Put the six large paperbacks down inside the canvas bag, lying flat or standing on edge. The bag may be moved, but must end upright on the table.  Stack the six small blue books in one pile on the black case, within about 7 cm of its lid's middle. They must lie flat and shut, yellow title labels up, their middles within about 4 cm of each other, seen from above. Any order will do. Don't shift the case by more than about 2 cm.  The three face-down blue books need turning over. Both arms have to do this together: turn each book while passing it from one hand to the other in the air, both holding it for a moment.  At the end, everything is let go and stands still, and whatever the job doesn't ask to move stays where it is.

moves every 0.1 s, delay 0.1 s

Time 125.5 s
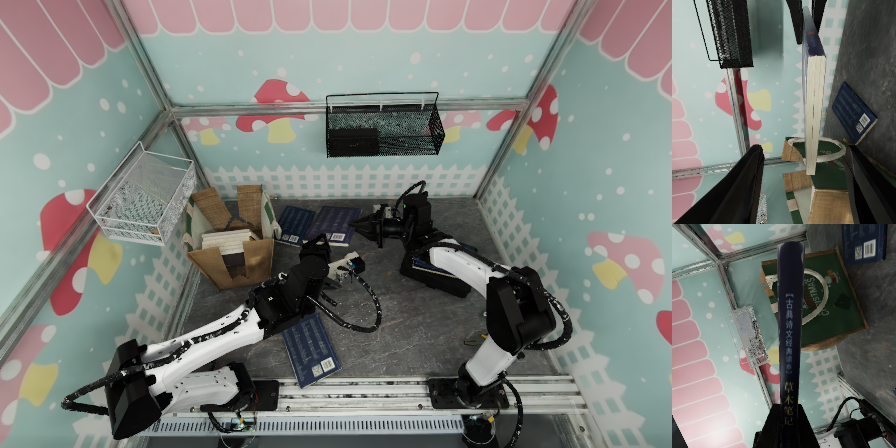C550 R508657378405519525512595471009 L491652359518526595510595472056

L513511524501504499500
L512509515500504500460
L510505508500504500460
L509500502501504499462
L507498501501504498483
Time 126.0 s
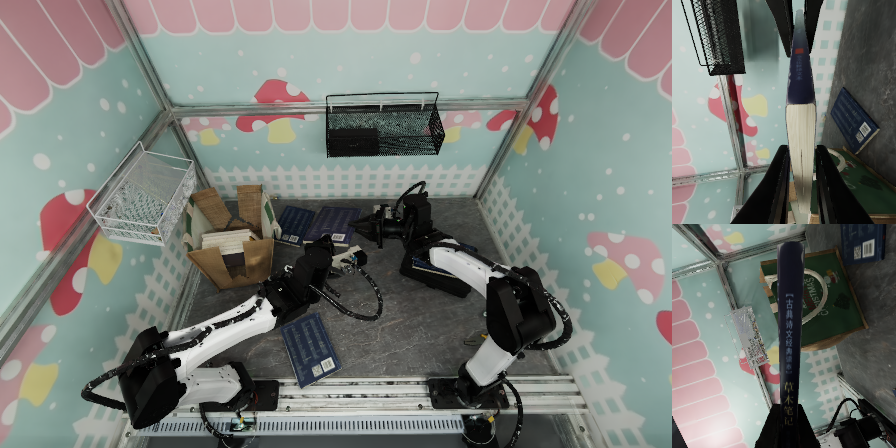C550 R508657378405519525512595470009 L493656366519527595510595471013

L506498501501503499492
L506498501501503499492
L506498501501503499492
L506498501501503499492
L505498500
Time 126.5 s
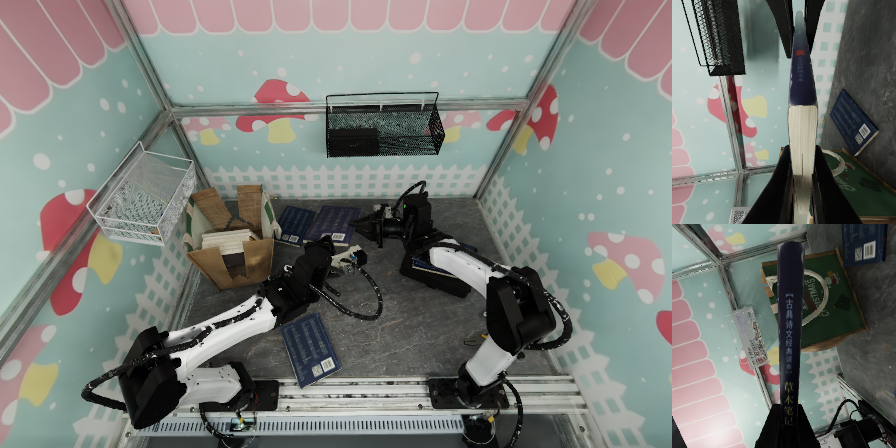C550 R508657379405519526511595471009 L493656366520526594511595471009

L505498500
L504498499
R499500498499499500536 L503498500
R499500498499499500536 L502498500
R499500498499499500526
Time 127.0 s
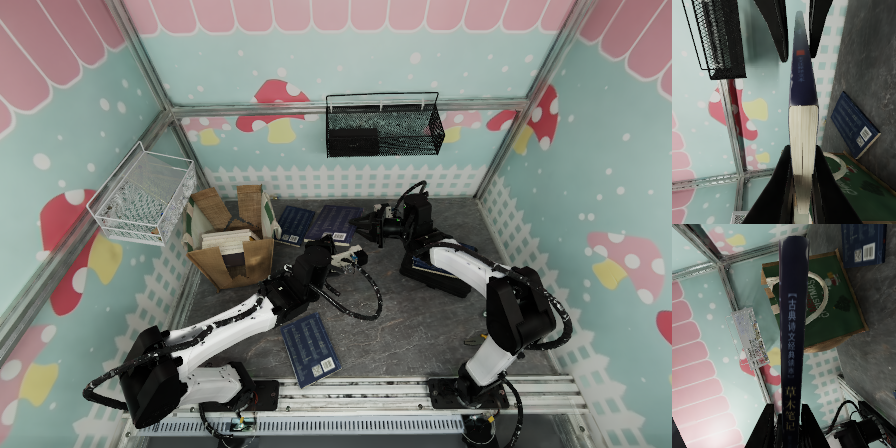C550 R508657379405519525512595471031 L494656366522526594510595471009

L496498500
R502500502 L495498500500496499492
R502500502 L494499500500496499492
R518497498 L488500502500497499492
R534494493 L482502503
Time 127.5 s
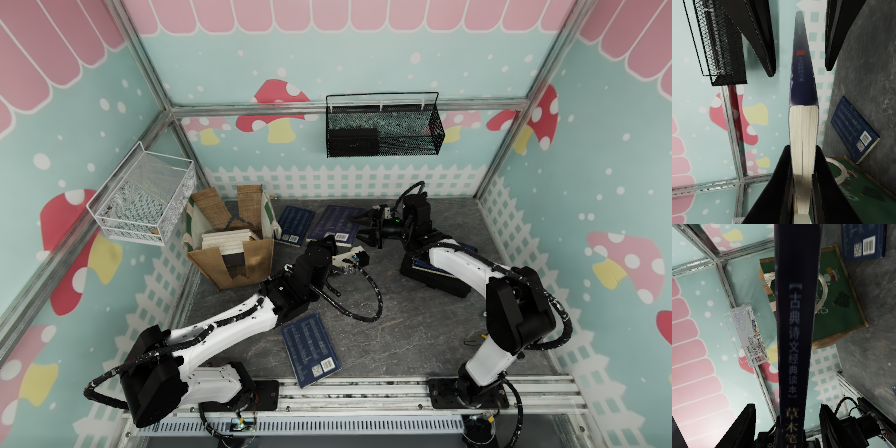C550 R508658378405520524512595470044 L495656366524526594509595471009

R544495489508500497513 L484507505490502505492
R546497486518499495513 L487510506481507510492
R531506486532497489506 L494512505473512515492
R519518487543496485500 L501517502469515517492
R513523490550496481500 L503530498464517521492
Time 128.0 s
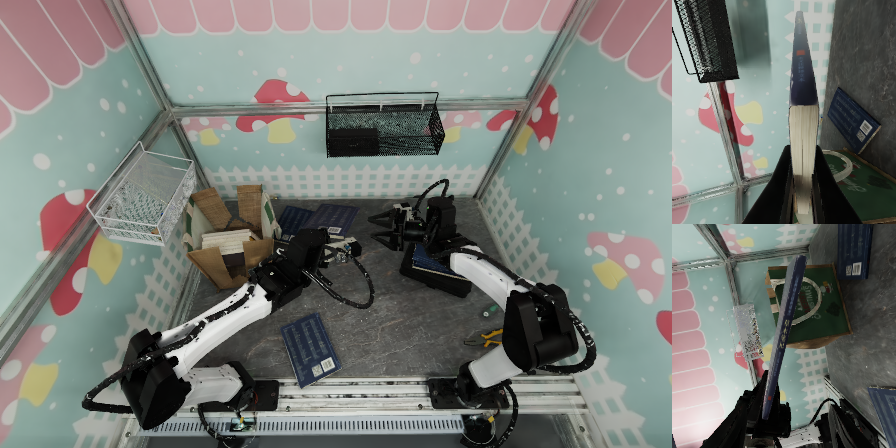C550 R523657375406520529517598486056 L491652371524538589504592460009

R512523494556497480500 L501542494461518524492
R513517498561497480500 L497544490459518525492
R513512500564498480500 L494541487459517524492
R514510501565498480500 L492536484459517523492
R514509502566499480500 L491534482459517523492
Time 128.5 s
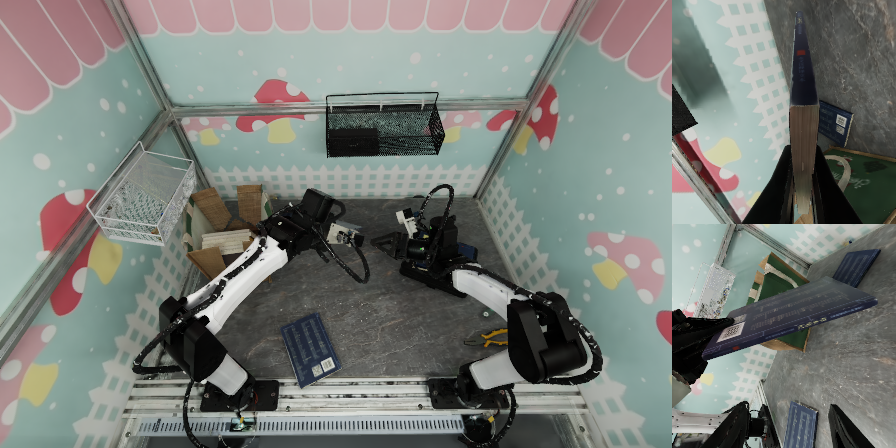C550 R526668370408522533535586538056 L493657377525570567479572433009

R511508504566499481500 L489530477468513518492
R507508506567499481500 L487528471475509513492
R495508511566499481500 L485523467482506509492
R484512516565499481500 L488514474487504505492
R474513519563499482500 L491509481490503503492
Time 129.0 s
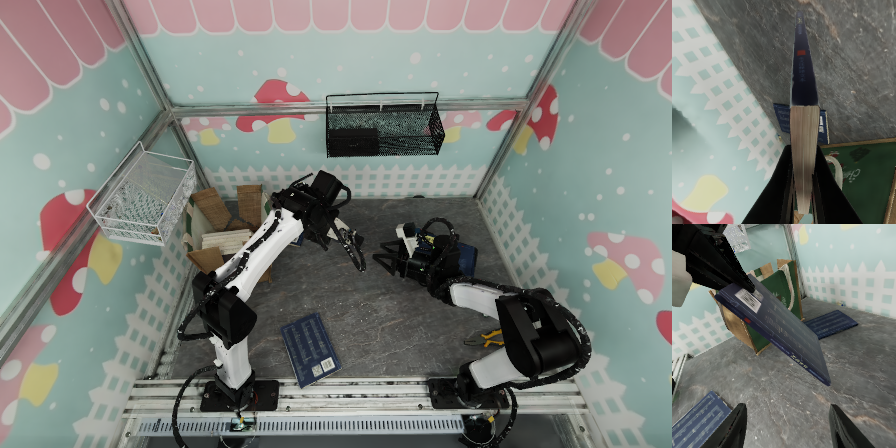C550 R528676369410513543545523587056 L493663377518589542460546421009

R469512519563499483500 L492508484491502503492
R481502516547501489500 L492507486492502503492
R492490513533503495500 L493505489494501502492
R500481510521504499500 L496503493497501501492
R501485508513504500500 L498501497
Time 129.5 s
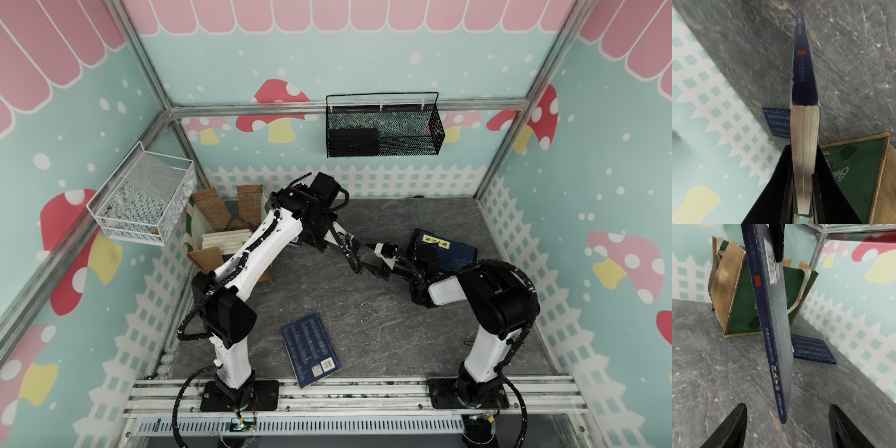C550 R519683372410505542539468587056 L491665373517592535457539418009

R502492507507503500500
R502495507504503501500
R502496506503502501500
R500499503
R500503502
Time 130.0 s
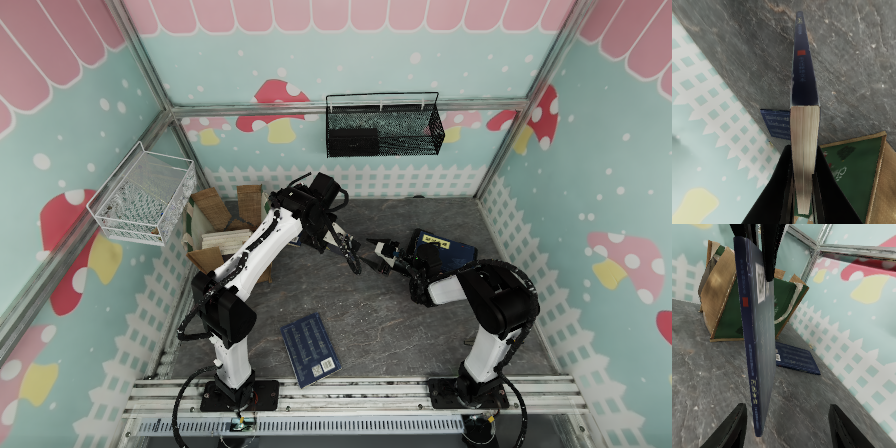C550 R519680374410500544541460582056 L491665372517592534457538418009

R500505501
R500505501
R500503500
R500502500
hold
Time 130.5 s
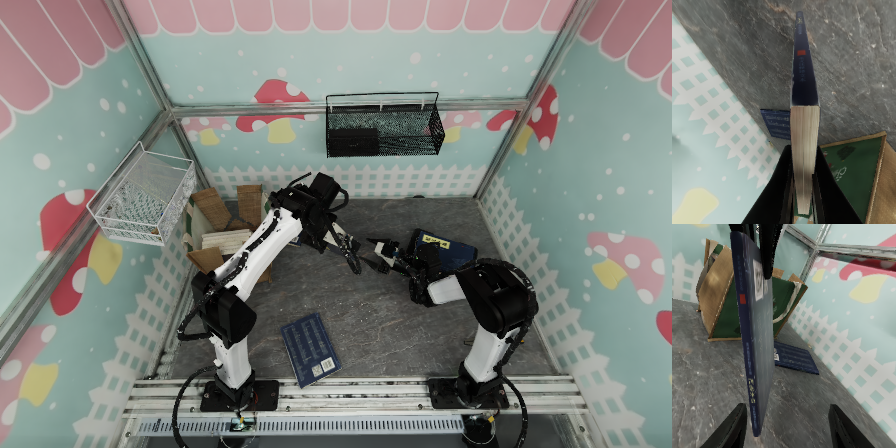C550 R519680374411500545541460582056 L491665372517592534457538418009

hold
hold
hold
hold
hold
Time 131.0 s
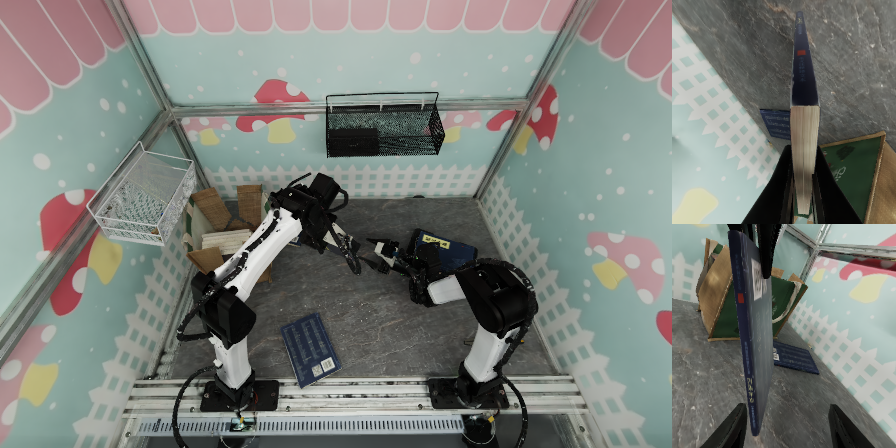C550 R519680374411500545541460582056 L491665372517592534457538418009

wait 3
R493506494498502499500
R486511489497503499500
R481515488497505499500
R478517487497505499500
R482513497498506499500
